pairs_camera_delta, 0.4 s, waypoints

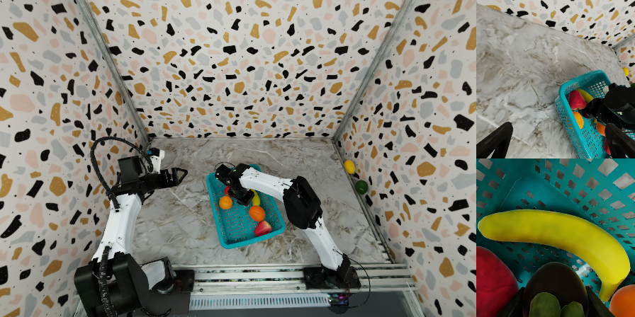R 23 185 917, 14 47 87, 80 47 -38, 57. L -242 62 771, 49 -18 85, 84 -17 -51, 93. Camera 857, 2 -64 -76

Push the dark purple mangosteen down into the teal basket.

R: position x=+8 y=+3 z=+2 rotation rx=+0.3 ry=+1.8 rz=-2.2 grip=+17 | L: position x=-3 y=+4 z=+1 rotation rx=+0.1 ry=-1.5 rz=+0.1 grip=+1
